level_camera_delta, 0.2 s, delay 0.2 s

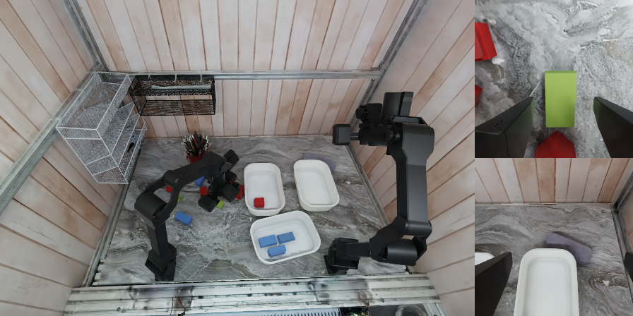R 372 498 514, -2 67 74, 100 0 3, 86. L -75 812 454, 0 100 0, -54 -1 -84, 45. Camera 875, 0 77 64, 100 0 0

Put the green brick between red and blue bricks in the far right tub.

L500538500500499498501
